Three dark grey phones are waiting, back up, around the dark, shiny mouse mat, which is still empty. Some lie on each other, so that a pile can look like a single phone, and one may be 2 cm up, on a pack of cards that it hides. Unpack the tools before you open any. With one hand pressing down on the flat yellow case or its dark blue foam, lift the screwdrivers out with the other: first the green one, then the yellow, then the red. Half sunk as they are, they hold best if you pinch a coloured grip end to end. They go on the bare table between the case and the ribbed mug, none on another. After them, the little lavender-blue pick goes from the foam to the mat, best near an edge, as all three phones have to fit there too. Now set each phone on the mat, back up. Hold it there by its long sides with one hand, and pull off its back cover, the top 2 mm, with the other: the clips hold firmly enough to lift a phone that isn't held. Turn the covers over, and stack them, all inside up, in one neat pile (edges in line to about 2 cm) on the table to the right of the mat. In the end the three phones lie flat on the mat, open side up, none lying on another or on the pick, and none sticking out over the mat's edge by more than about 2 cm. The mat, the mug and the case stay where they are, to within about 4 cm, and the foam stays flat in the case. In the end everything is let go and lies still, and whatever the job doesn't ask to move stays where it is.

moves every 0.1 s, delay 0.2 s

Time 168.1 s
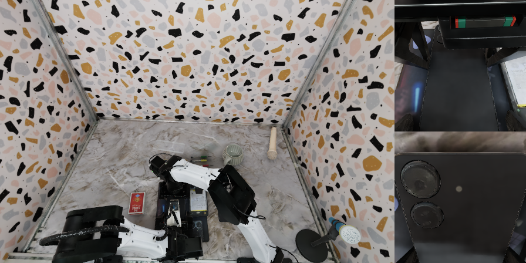C547 R483703338500600501600500503080 L484700321497553585600500504093

R504515497497500497490
R504515497498500497490
R504515497498500497490
R504515497498500497490
R504515497498500497490 L500501500
R504515497497500497490 L500502500
R504515497498500497490
R504515497498500497490
R504515497498500497490
R504515497498500497490
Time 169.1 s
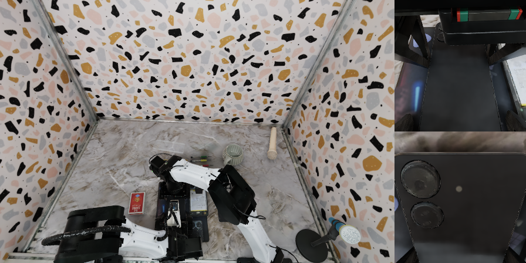C547 R483703338500600501600500503080 L484701321496553585600500504093

R504515497498500497490
R504515497498500497490
R504515497498500497490
R504515497498500497490
R504515497498500497490
R504515497498500497490
R504515497497500497490
R504515497498500497490
R504515497498500497490
R504515497498500497490
R504515497498500497490
R504515497497500497490
R504515497498500497490
R504515497498500497490
R504515497498500497490
R504515497498500497490 L500499500500500500477
R504515497497500497490 L500499500500500500477
R504515497498500497490 L500499500500500500487
R504515497498500497490 L500499500500500500492
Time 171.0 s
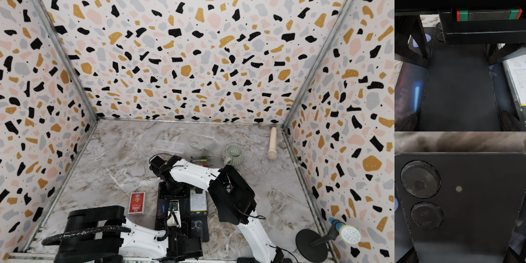C547 R483703338500600501600500503080 L484701321496553585600500504081

R504515497498500497490 L500499500500500500492
R504515497498500497490 L500499500500500500493
R504515497497500497490 L500499500500500498490
R504515497498500497490 L500499500500500497490
R504515497498500497490 L501498500500499494490
R504515497498500497490 L501497499500499491490
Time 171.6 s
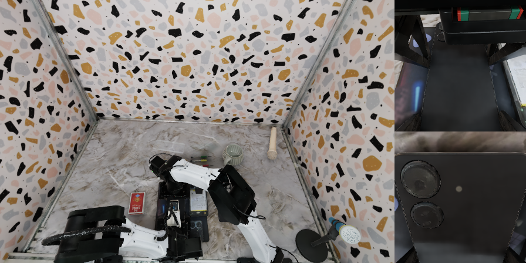C547 R483703338500600501600500503080 L484701321496553585600500504078

R504515497498500497490 L502495499500499488490
R504515497498500497490 L502494499499498486490
R504515497497500497490 L502492499499498486490
R504515497498500497490 L502491499498498486490
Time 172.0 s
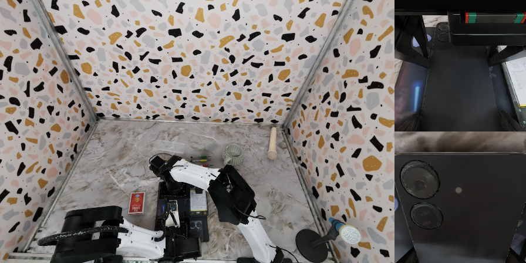C547 R484703338500600501600500503080 L483700321499552585600495504078

R504515497498500497490 L503490499498499486490
R504515497498500497490 L503489499498499485490
R504515497498500497490 L503489498498499488490
R504515497498500497490 L503491498498500490490
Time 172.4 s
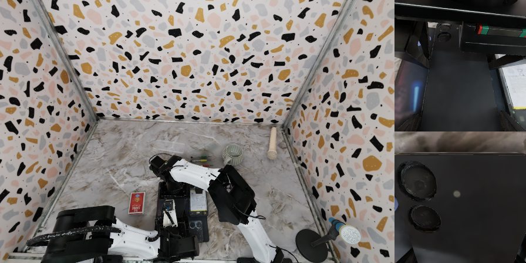C547 R484703338500600501600500503080 L483699321504552585599485505078

R504515497498500497490 L502492498498500494490
R504515497497500497490 L502494499498500495490
R504515497498500497490 L502495499499500497490
R504515497498500497490 L501495498
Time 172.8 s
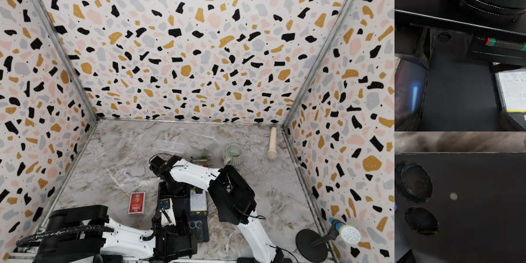C547 R484703338500600501600500503080 L483697321507552585597477506078

R504515497498500497490 L502495498
R504515497498500497490 L501496499
R504515497498500497490 L501499499
R504515497498500497490 L501502499
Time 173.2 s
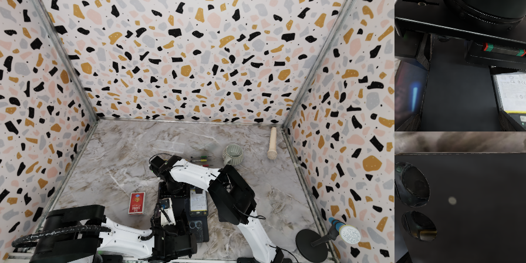C547 R484703338500600501600500503080 L483696321507552585597475507078

R504515497498500497490 L501502499
R504515497498500497490 L501502499
R504515497498500497490 L501502499
R504515497498500497490 L501502499
R504515497498500497490
R504515497498500497490
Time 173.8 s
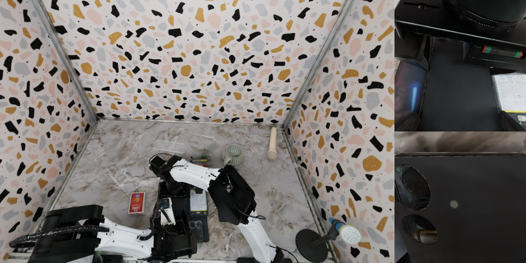C547 R484703338500600501600500503080 L484696321508553585597475507078

R504515497498500497490
R504515497498500497490
R502509499499500498490
R499503500500500500490
R499503500500500500514
R499503500500500500509
R499503500500500500507
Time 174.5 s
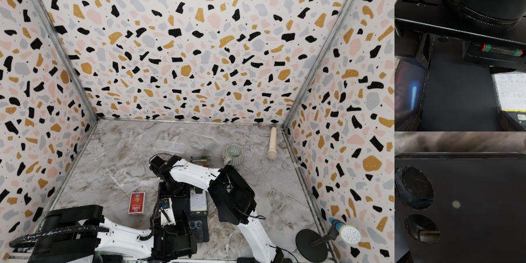C547 R483703338500600501600500503081 L484696321508553585597475507078

R496503500
R497503500
R497503501
R497503500
R497492500
R498481500
R500467500501500503500
R503453500501501505500
R505443501501501506500
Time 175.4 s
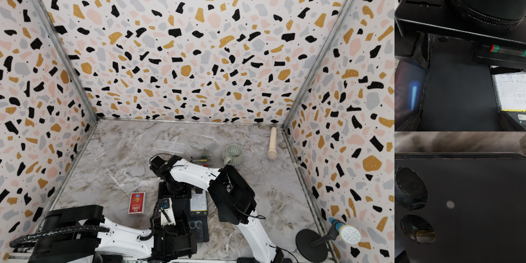C547 R484703338501600501600499503089 L484696321508553585597475507078

R512431502503502512500 L502493500500500494490
R518423503504503517500 L504486500500500488490
R524426502504504518500 L505481500500500485490
R528430503504504521517 L508472499500499478490
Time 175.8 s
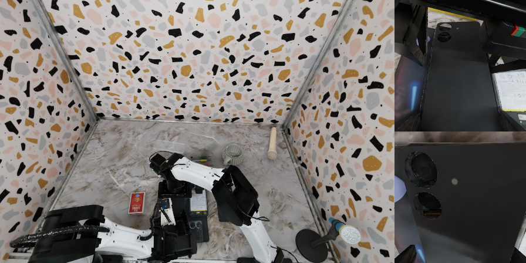C547 R485696336496600500600504503089 L484696321508553585596474507078

R528434501504504524517 L512466500500499473490
R524440499504503527509 L513464500500499471490
R518442501506503529500 L513463500500499470490
R511446501507503531500 L514462500500499469490
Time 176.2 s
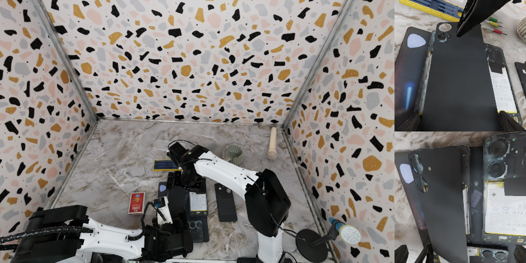C547 R494680336479598502598521495105 L484690320517551585591458507078

R507450501507503531500 L514462500500499468490
R506451501507503531500 L514461500500499468490
R505448503508503532500 L514460500500499467490
R505447503509503533500 L514459499500499467490
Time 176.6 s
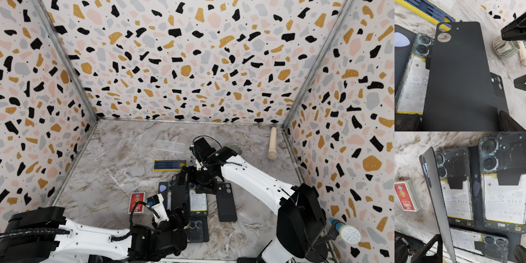C547 R501672335457590506589544489105 L487681320528545585577437508078

R506446502509504533500 L514457499500499466490
R506445501509504533500 L514456499500499466490
R506444501509503533500 L514456499500500466490
R506443501510503533500 L513455499501500465490
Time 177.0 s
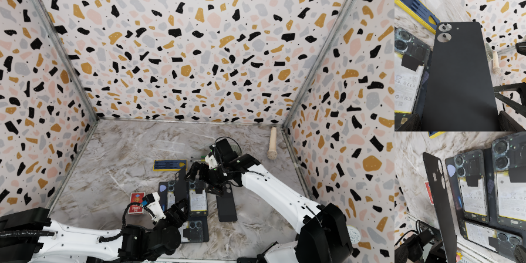C547 R505665335436576512574565485105 L489673320537536586558419509078

R507442501511503533500 L513454499501500465490
R507442500511503533500 L513452498501500464490
R507441500512503532500 L512449499501499464490
R498446499512502529500 L510448499501499463490
